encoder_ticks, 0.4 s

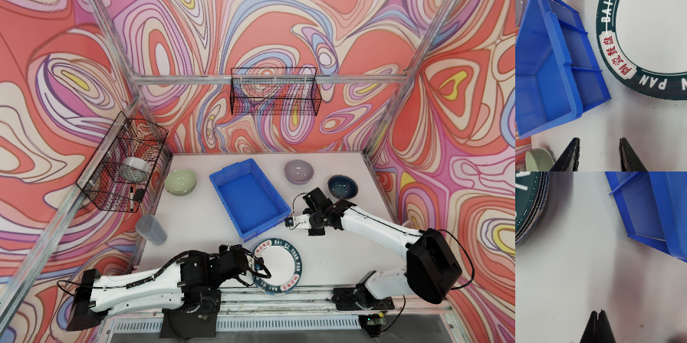R joints 35 81 51 -39 -1 -60, 251 -127 89, 28 22 -94, 96 4 29, 0. L joints -75 42 29 -43 -33 32, 137 135 125, 63 -31 -71, -75 -2 -66, 35. Camera -128 66 890, 64 0 -77, -1 -100 -1
2443,2975,2627,1603,2038,1369,0,1196,2531,2377,1560,1678,2407,35

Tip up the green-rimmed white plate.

2530,3055,2731,1430,1999,1227,0,1039,2534,2377,1513,1673,2495,34
